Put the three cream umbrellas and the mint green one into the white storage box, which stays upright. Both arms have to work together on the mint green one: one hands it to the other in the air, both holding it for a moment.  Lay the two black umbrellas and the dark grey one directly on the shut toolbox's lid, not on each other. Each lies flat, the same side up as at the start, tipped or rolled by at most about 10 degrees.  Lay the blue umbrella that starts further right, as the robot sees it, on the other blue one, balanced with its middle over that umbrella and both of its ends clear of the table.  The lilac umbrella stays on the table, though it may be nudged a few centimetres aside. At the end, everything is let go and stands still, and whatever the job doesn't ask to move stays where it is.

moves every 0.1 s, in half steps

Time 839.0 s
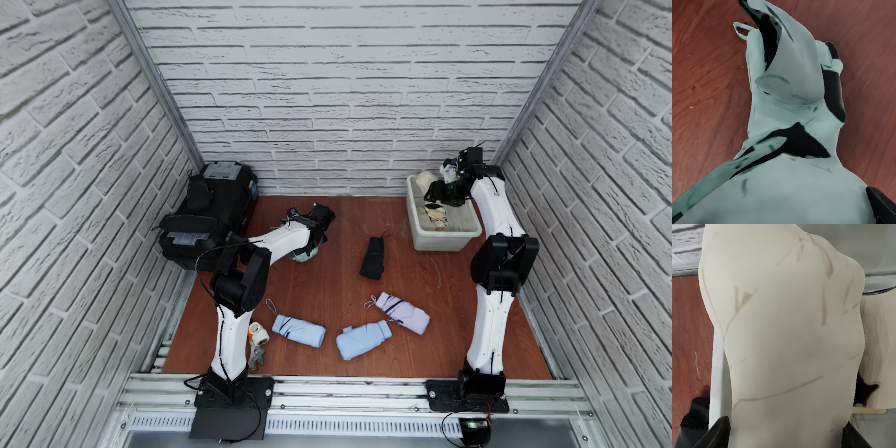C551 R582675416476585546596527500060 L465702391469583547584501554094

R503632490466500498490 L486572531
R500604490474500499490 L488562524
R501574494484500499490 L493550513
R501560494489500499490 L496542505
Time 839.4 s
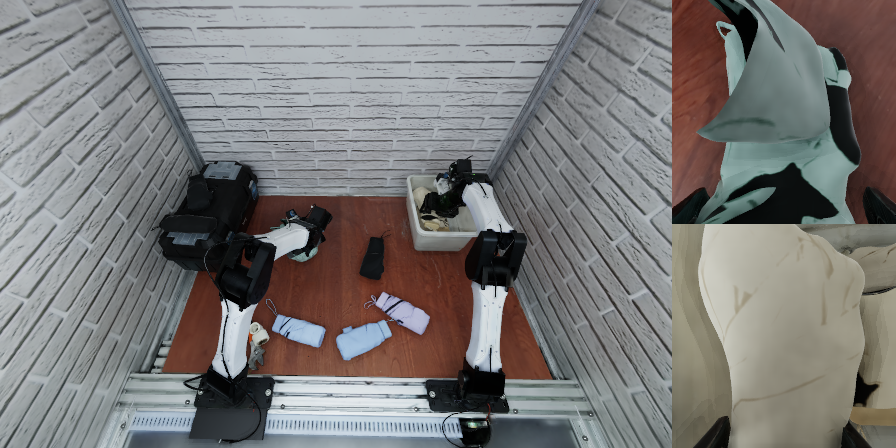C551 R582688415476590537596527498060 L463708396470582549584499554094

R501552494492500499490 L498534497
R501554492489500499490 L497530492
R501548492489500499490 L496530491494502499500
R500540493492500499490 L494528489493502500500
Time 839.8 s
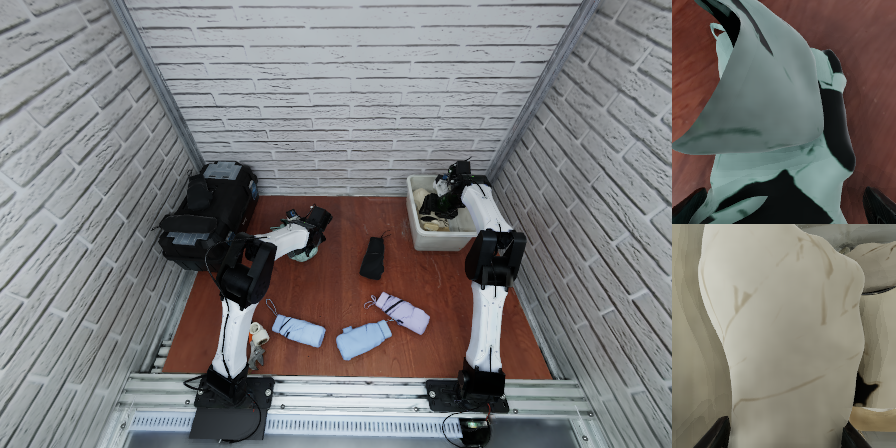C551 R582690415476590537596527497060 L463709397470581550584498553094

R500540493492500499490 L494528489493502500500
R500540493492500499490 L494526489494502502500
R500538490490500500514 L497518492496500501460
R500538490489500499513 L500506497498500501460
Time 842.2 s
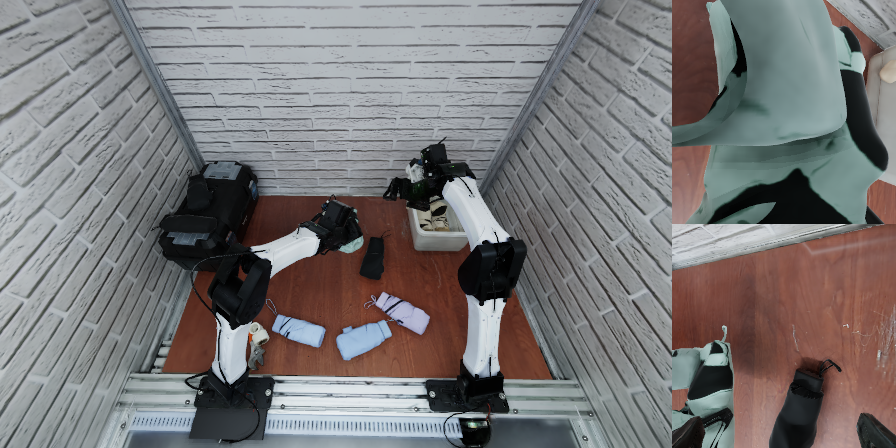C551 R544662405456580541588548502093 L513685390546570554577438515064

R419426456493510528500 L625340515526524432490
R446430466497510522500 L598364513523518445490
R476438478499510516500 L567396512520512460490
R493440485504508512500 L547418509517508469490
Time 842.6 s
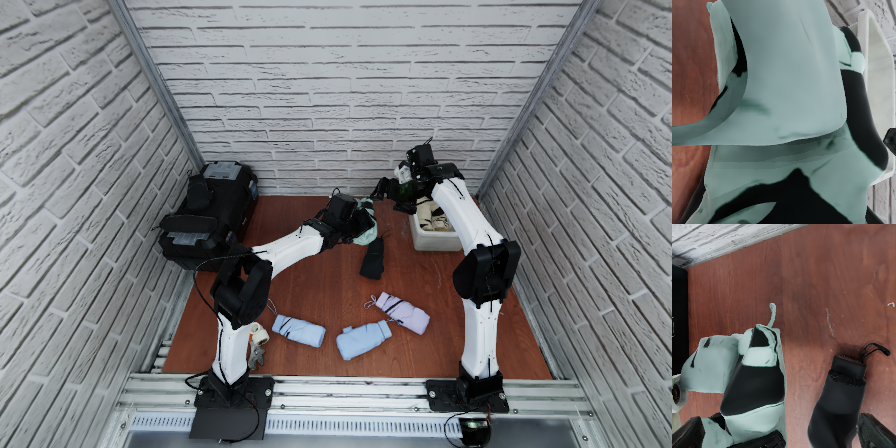C551 R535660402451579538584554497093 L524676390561559553565425508064

R500440487506506511500 L536424510517506477490
R501440489509504508500 L530422512519504478490
R501440489509502508500 L528420514520504480490
R501440489509502508500 L528420514520504480490
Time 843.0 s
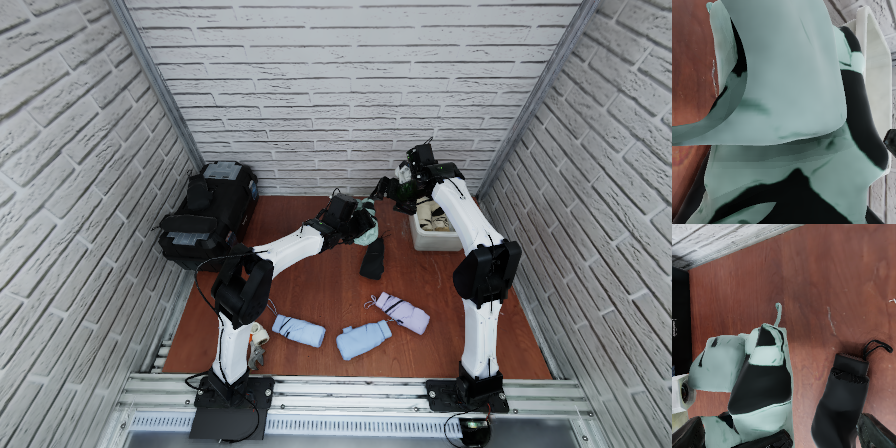C551 R535659401451578539583555495093 L525675390563557552564423507064

R501444489509502508500 L525424513518502481490
R502458493506502505500 L520436510516502485490
R502478499 L512452506511502489490
L505468504508500494490
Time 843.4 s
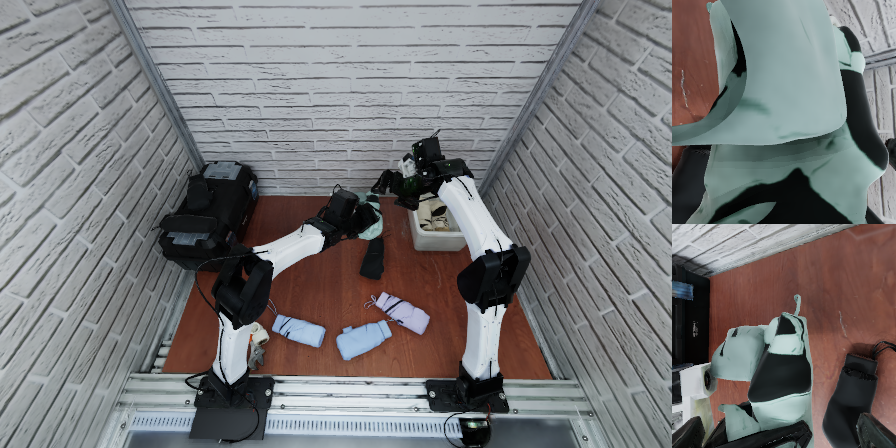C551 R534650400448574543582558498093 L528669392567550554559419502064

R502514503 L498478501
R501518502 L497482500
R500518503 L497486500
R500516503 L497486500
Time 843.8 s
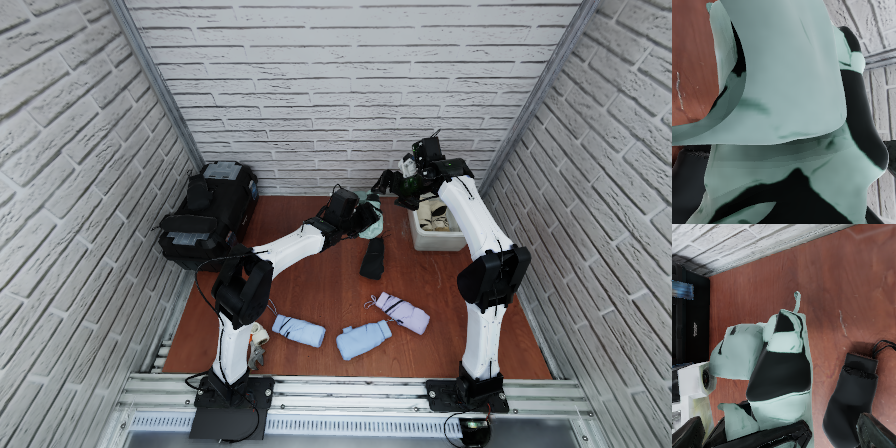C551 R534650400449575542582558497093 L528669392568549555558419501064

R501516504 L497486500
R501516504 L497488500
R500516503 L497488500
R500514503 L497492500
R500512503
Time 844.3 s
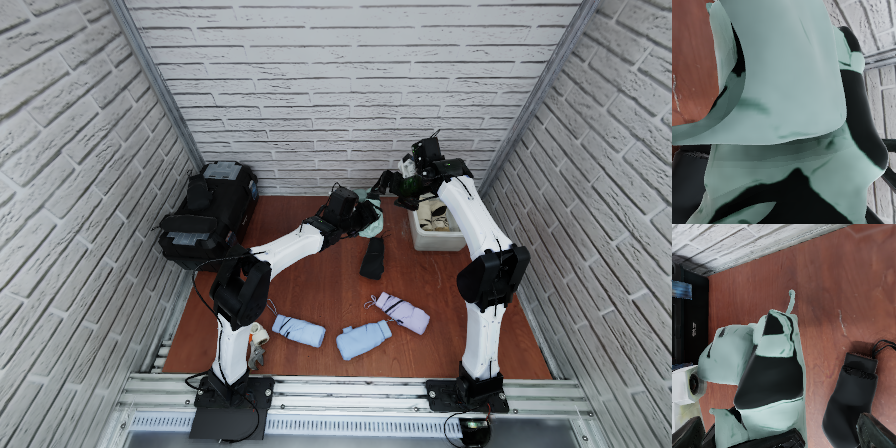C551 R534651400449575542582558497093 L528666392568548555557418500064

R500510503 L500504500
R501506502 L500506500
L500506500
L498506501
L498506501
L498506501
R496504505 L498506501
R492510509 L498506501
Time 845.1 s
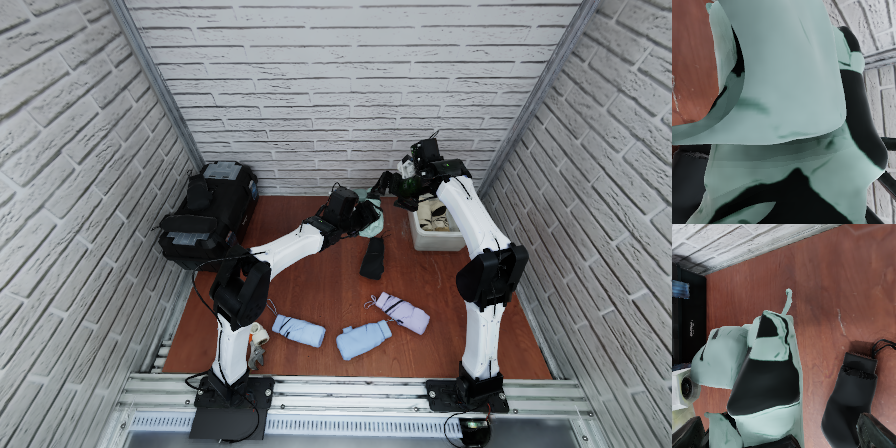C551 R534653400449575541582557497093 L528666392568548555557418500064

R483524521 L498506501
R474536532 L499506498
R463546541504500499500 L499508498
R452550546507500500500 L499508498
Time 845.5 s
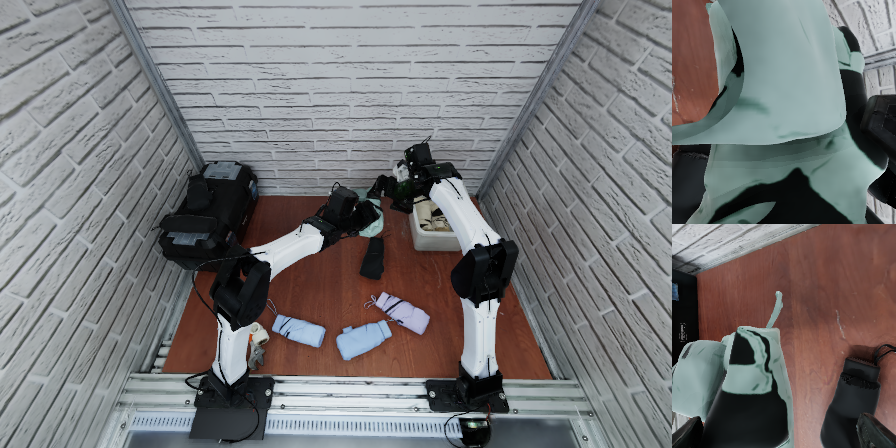C551 R532660404449577539582557495093 L528666392568548556557418500064

R454538542510500500500 L499508498
R461530538510500500500 L499506498
R475518529507500500500 L499506498
R483510523507502500500 L499506498
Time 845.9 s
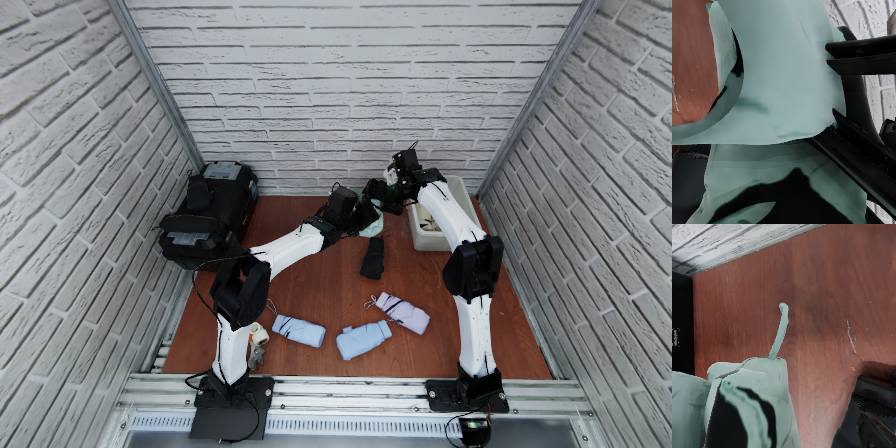C551 R527667408449577540582557496093 L528666392568548556557418500064

R488500517507502500500 L500506500
R490488513508500501500 L500506500
R490486510508500501500 L500506500
R490488507506500501500 L500506500
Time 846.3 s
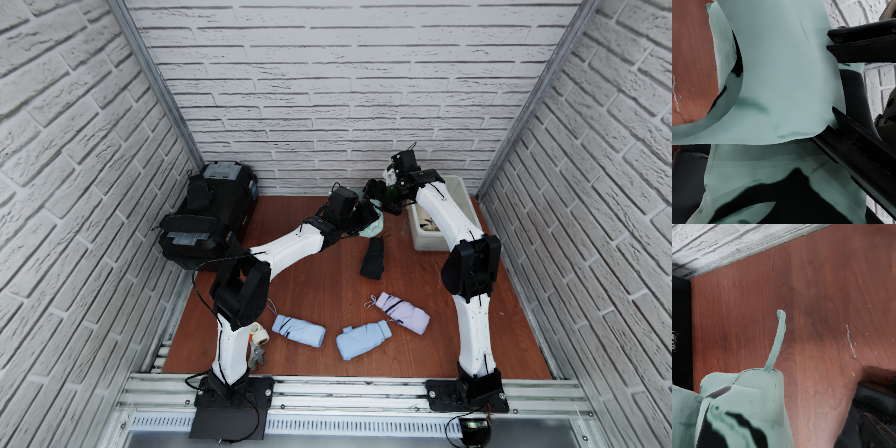C551 R526668409450576541582557496093 L528666392568548555557418500064

R492488506506500501460 L500504500
R491488504506498501460 L500504500
R492490503506498501460 L498504501
R508494507503502498460 L496500505
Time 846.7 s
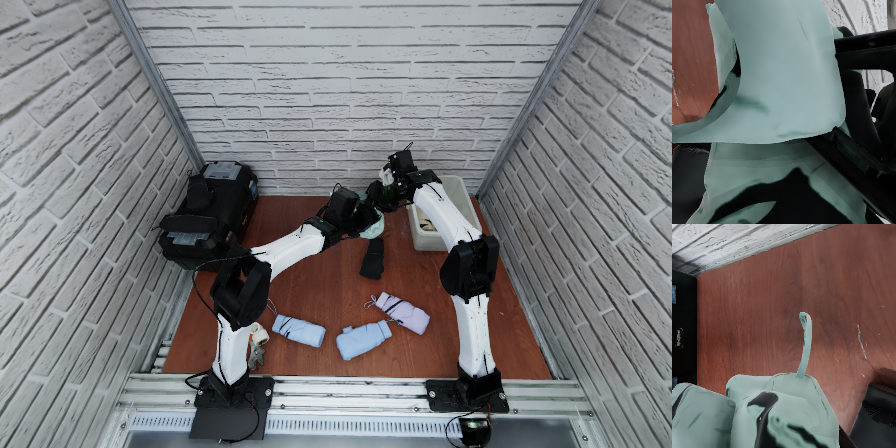C551 R523667408448575541582557498045 L529667391568549554558418501064

R508494507502502499460 L498500504
R506494505502502499460
R506494505502502499460
R505498504500502500460
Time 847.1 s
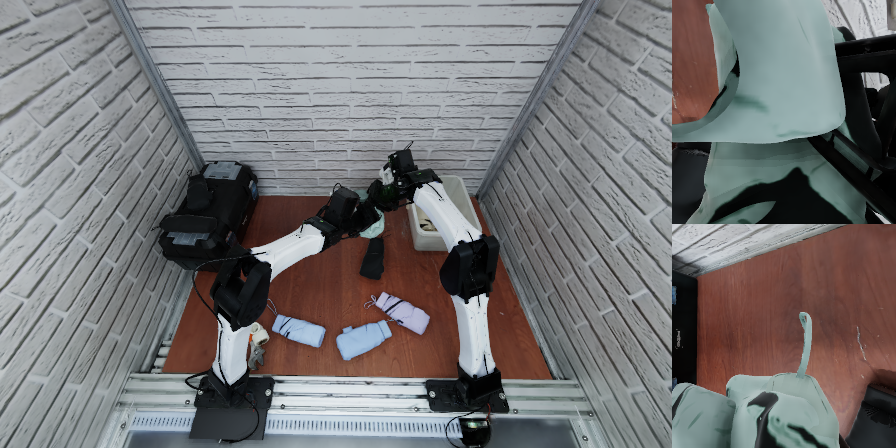C551 R523666409449575541582557498041 L529666391569548555557418500064

R504498502 L498504501
R504500502 L498504501
R504500502 L498504501
L498506501
L498504501
L498504501
L498506501
L497504500
L497504500
L498504501
L498504501
L498504501
L499504498
L499504498
L497504500
L498504501
L500504500
L500504500
L498504501
L498504501
L500504500
L500504500
L499504498
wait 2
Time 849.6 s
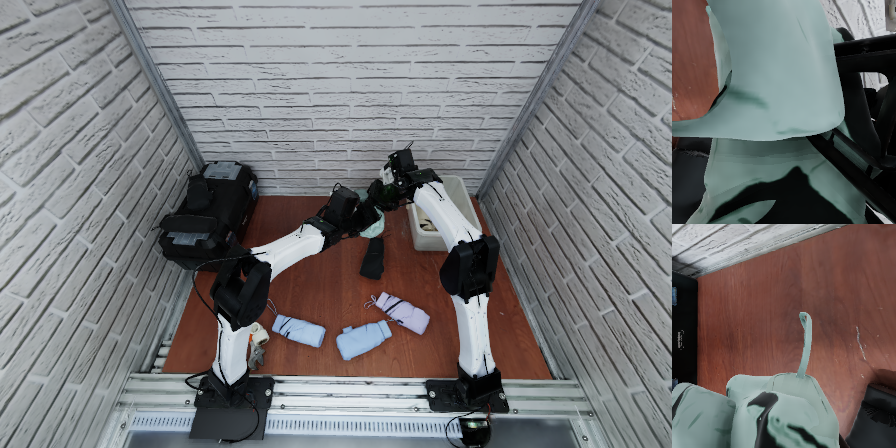C551 R524666409449575541582557498041 L529666391569548555557418499064

L500502500500500500532
R500500500 L501500502500500500532
L501500502500500500527
R483496491
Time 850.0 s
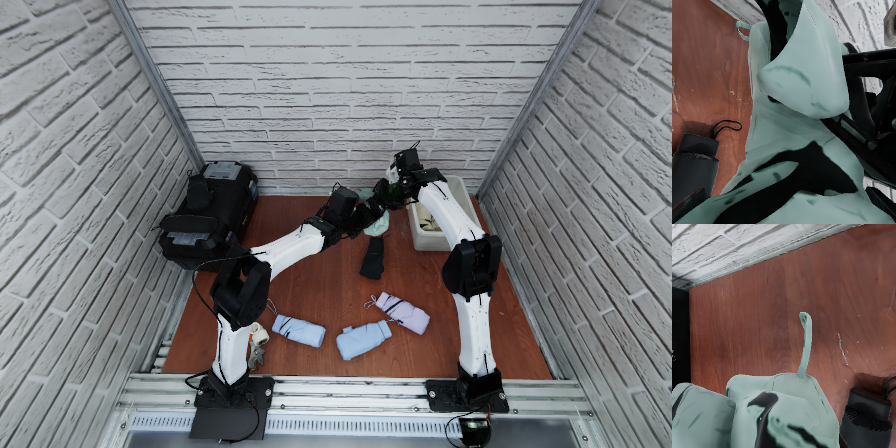C551 R529667411452576544583556494041 L528666392568548556557418501094

R469492486500492503490 L500496490500504500492
R465492484500490503490 L495492484500504500492
R472492486500492503490 L478482469
R485490494 L463468455
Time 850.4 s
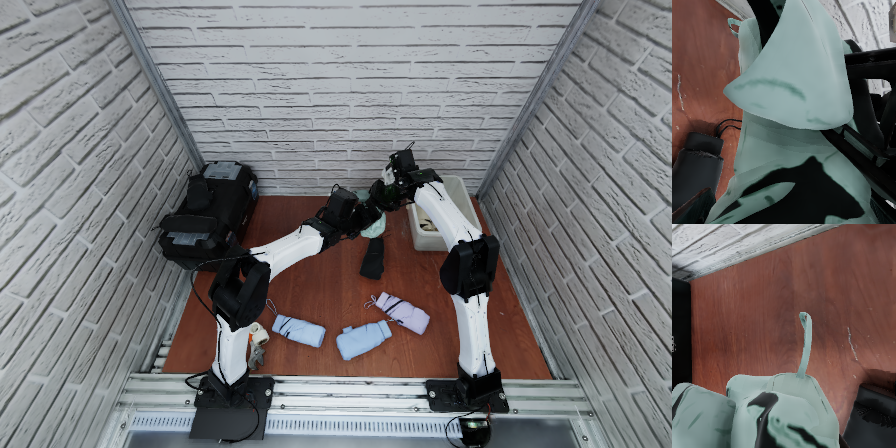C551 R525667409450576541583556496041 L527667391567548556558418501087

R510486503506500501490 L451456442502504503500
R531480514511504494490 L447452437503504508500
R563466523519508485490 L462482434504506522500
R596450533529512475490 L477518434506506538500
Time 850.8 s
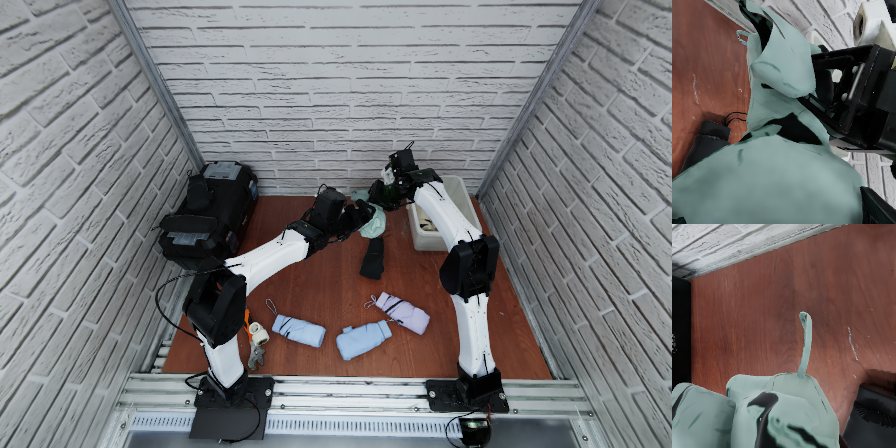C551 R527667410452577542584554497041 L519659384565547559559419499087

R636428542539518465490 L497566437509508558500
R662404547547520456490 L513602435510508573500
R672388547552520450490 L520616437516510581500
R673384549553518444490 L514628446521508587500
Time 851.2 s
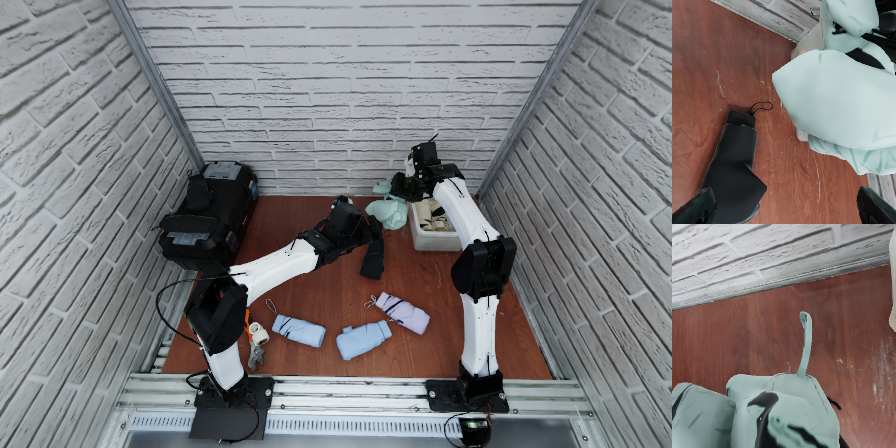C551 R549661417471576558592539496041 L523666375553557562578438490087

R675402547549516439490 L509644456524506590500
R676418549544514436490 L503648458526506593500
R682430550542512433490 L500630460527508585500
R685436550538510431490 L497610467530508578500
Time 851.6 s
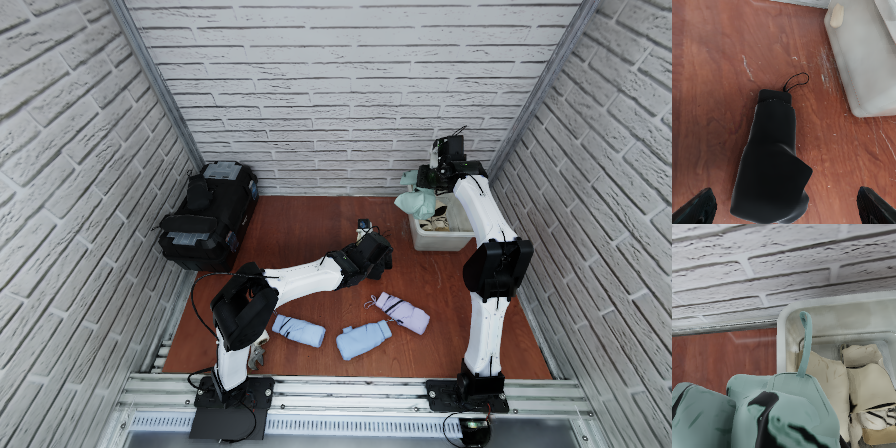C551 R574655425494570571599514495041 L527684368532566569595474481087

R672446547533508434490 L494578479525508559500
R655454545527504439490 L493556488520506545500
R616466537518502451490 L490538493512504531500
R586478533514500462490 L491528494507504522500
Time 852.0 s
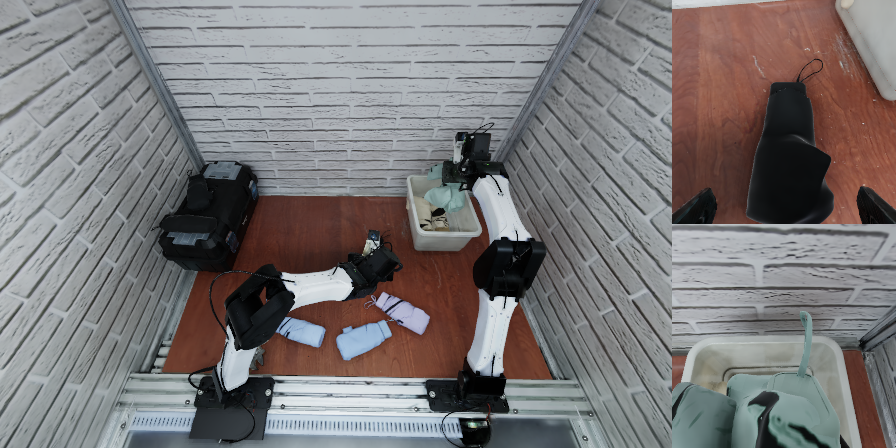C551 R596651430511563577599491493041 L527689367522563575597493478087

R551484524509500473490 L494528492502504519500
R528482517508500481490 L496530488499504516500
R517476512510502487490 L497534487497504515500
R517474512511504489490 L499534486495504514500
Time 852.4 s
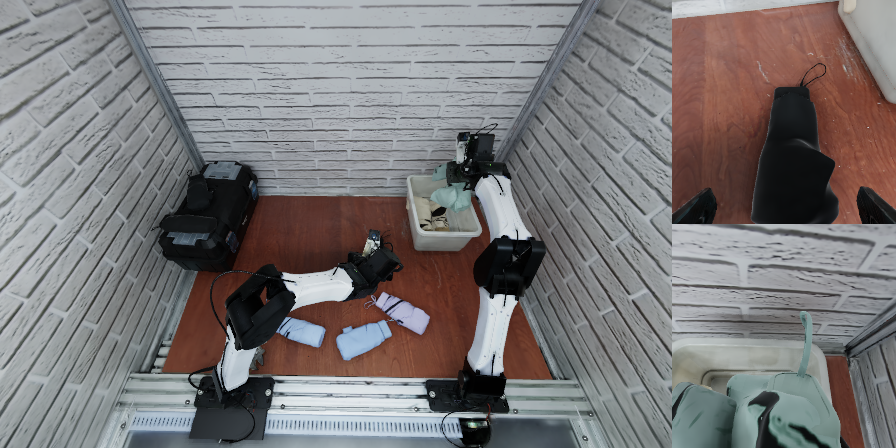C551 R599652431513562577599485495041 L526690367520562576597496478087

R516476511510504490490 L497532487497504512500
R517478509510504490490 L497522490497504510500
R513480507508504494490 L494512495498502507500
R511484504506504495490 L496504498
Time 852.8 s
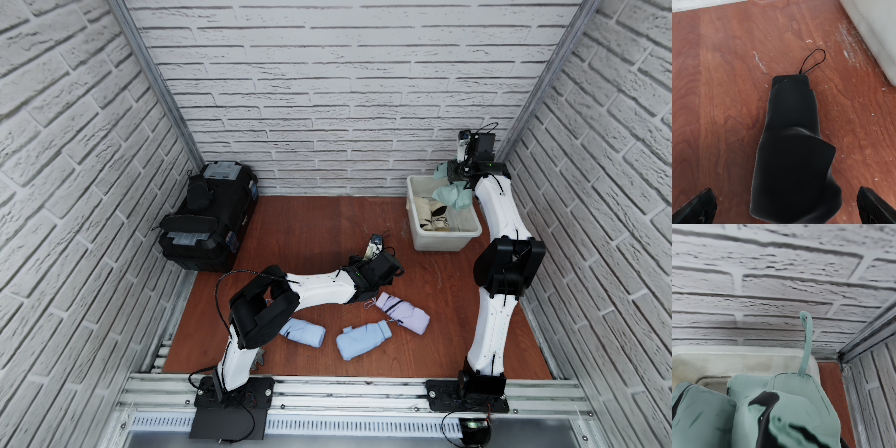C551 R601650432516559579598482493041 L527693366519564575597499476087

R507490502 L496502498
R504494499
R502496499
hold
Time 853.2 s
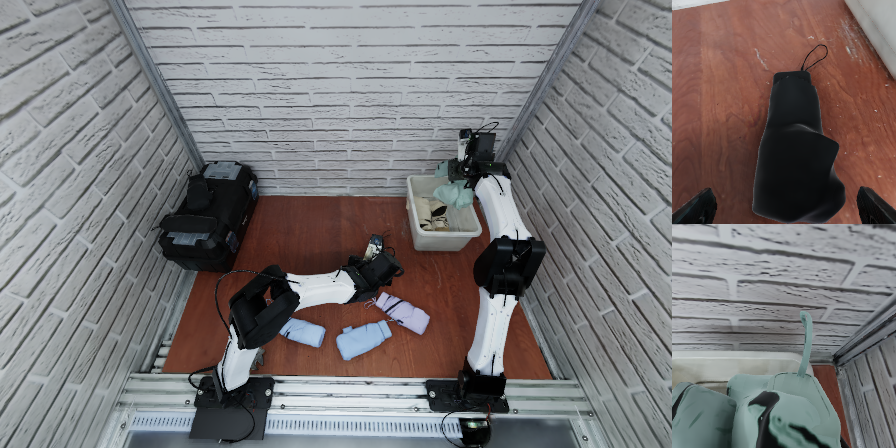C551 R602649433518558580598481492041 L526693366518564574597500476087

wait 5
R499508498 L502504506
R499518498496500501490 L506512511
R499542498490500503490 L510524523
R500558497485500504490 L514534532500502497500
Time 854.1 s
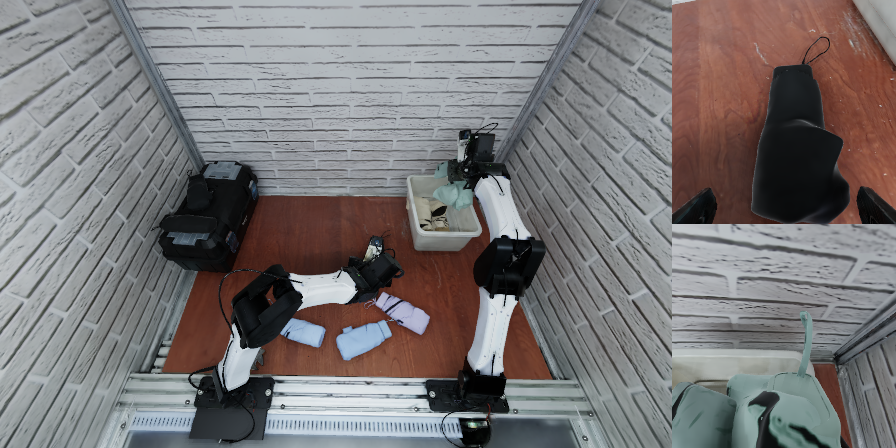C551 R602650433518558579598481492041 L526697366517565574597502476087

R499592496475500504490 L523536543
R498628497468498504490 L527530555504504492500
R496656495459498506490 L534526557504504489500
R497670492456498506490 L535526556504506489500
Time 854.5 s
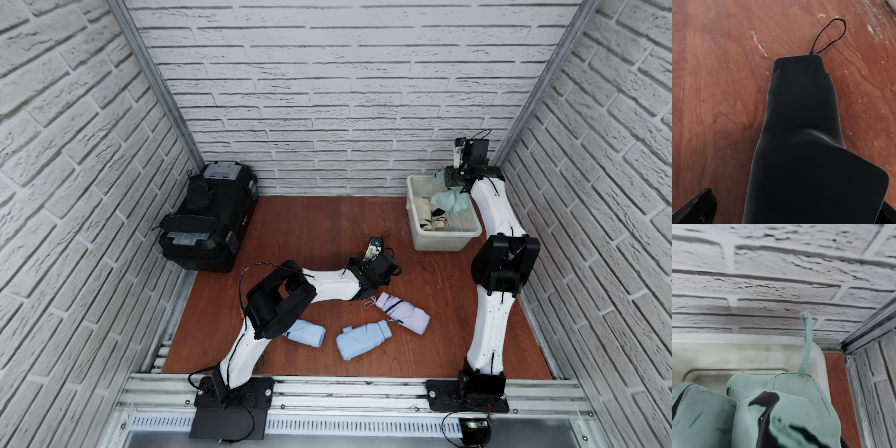C551 R602662433517566573598481494041 L527705372515566574597504476087

R494662489459498506490 L535524549504506489500
R494642489465498507490 L531520544503506490500
R494618489472500506490 L528512537503506490500
R494606489476500505490 L527504532503506490500
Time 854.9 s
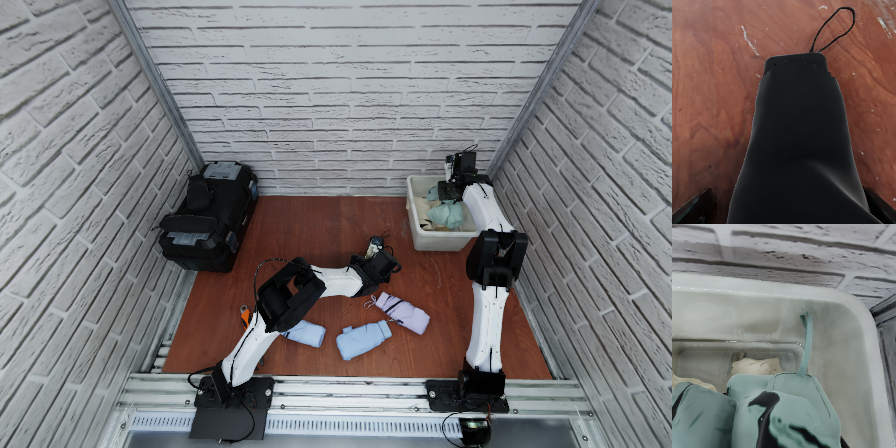C551 R602680433516576564598482496041 L528711377515566573597504476087

R494588489481498505490 L525498526504506489500
R494576489485498504490 L524494522503504490500
R496564491488500504490 L521492517503504490500
R495558494490500503490 L519492515503504490500
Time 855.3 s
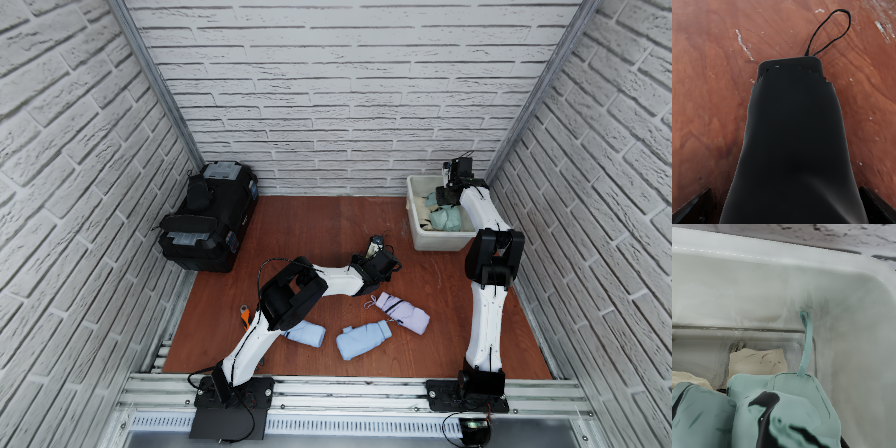C551 R602686432516578561598482497041 L529712379517565574597503475087

R496546495492500503490 L515492513501504492500
R496544495492498503490 L514492512501504492500
R495544494491498504490 L514494512501504492500
R494538492491498504490 L513494510502502493500
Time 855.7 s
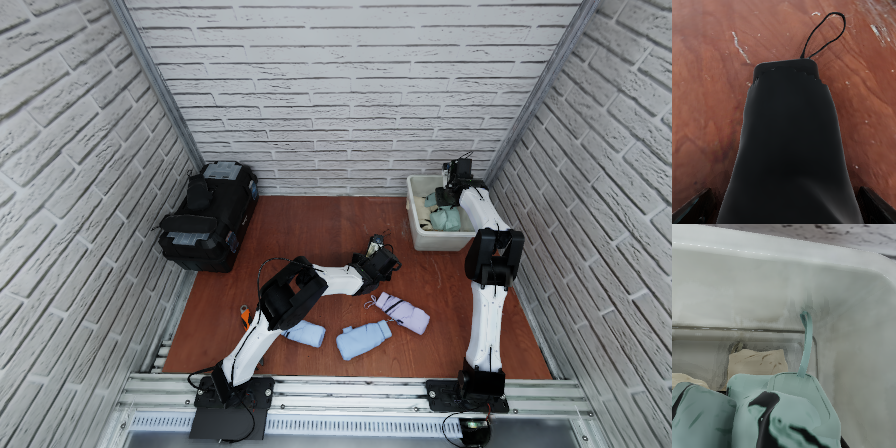C551 R602687432516578561598482497041 L530712379519565574597501474087

R492538493492498503514 L510494510501502494460
R495538494492500503513 L506496505500502497460
R495536494491500502512 L501498502500500500460
R497530492491500502500 L500498500500500500460
